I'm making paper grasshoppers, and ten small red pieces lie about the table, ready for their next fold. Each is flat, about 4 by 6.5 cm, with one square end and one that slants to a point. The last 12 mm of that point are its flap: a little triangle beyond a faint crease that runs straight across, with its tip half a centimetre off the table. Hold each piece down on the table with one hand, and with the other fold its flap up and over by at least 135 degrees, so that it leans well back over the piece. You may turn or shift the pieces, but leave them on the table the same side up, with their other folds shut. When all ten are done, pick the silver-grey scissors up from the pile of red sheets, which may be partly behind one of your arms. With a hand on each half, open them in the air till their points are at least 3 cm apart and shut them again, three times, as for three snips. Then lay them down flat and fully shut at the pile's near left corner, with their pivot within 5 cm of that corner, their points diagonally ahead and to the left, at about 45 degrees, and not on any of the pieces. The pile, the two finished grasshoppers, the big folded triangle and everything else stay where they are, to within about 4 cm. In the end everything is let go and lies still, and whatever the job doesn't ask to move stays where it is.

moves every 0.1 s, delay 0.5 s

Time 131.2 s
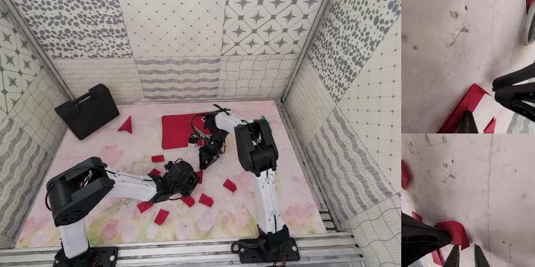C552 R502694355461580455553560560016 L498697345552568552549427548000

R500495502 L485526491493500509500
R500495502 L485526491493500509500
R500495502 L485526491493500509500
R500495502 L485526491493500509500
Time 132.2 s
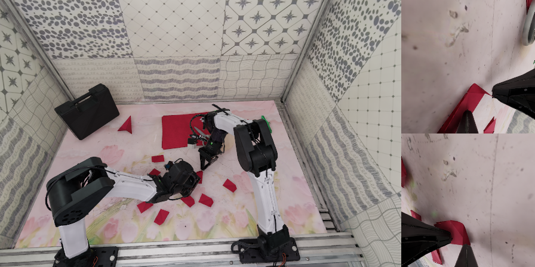C552 R502694354463581454553559561000 L498697345552568552549427548000

R499505493502493493500 L479534487491500512500
R498506490502492492500 L477537486491500513500
R497505488501492492500 L475538486490500514500
R498505489500493494500 L477536487491500513500
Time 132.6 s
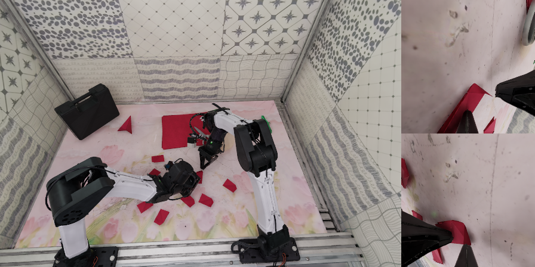C552 R502693355463581455553559562000 L498697345552568552549427548000

R498505490500494494500 L479533488491499512500
R499506492500495495500 L477535488491499513500
R500506492500495495500 L476537487491499513500
R500507493500495495500 L478535488491500513500
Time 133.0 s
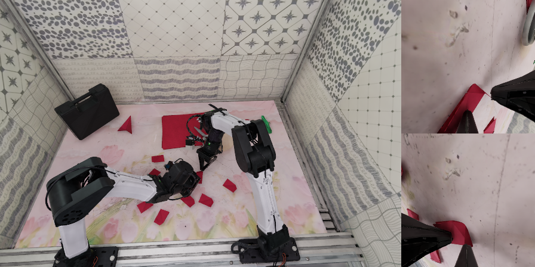C552 R502694353470584454552555565000 L498697345552568552549427548000

R500508494501495495500 L479533488491500512500
R501509495501496495500 L478535487491500513500
R501510496501496495500 L477537487490499513500
R501510497501497496500 L478535488491499513500
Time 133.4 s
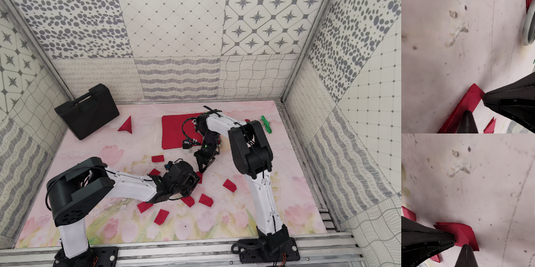C552 R501695351477586454551551569000 L498697345552568552549427547000

R502510497500497497500 L479533488491500512500
R501504497498501501500 L481530489492500511500
R501499498495505504500 L483527490492500510500
R501494499493508507500 L485525491493500509500
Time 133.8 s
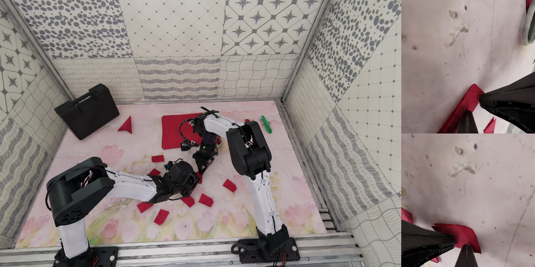C552 R501695350482587454550548572000 L498697345552568552549426547000

R499489498491510510500 L487522492494500508500
R499486498493510510516 L489513493495500507500
R497485498496508509516 L491505495495500506500
R495484497498506508513 L493499496496500505500
R496486496499505506500 L493500496496500505500
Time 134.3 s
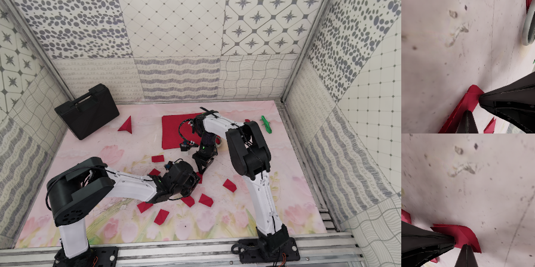C552 R501695350482587455550548572000 L498697345552568552548426547000

R497485497500504505500 L494495497497500503500
R498486498501504505500 L496492498498500502500
R499488498501504505500 L497489499
R499489498501504505500 L499486500499500500500
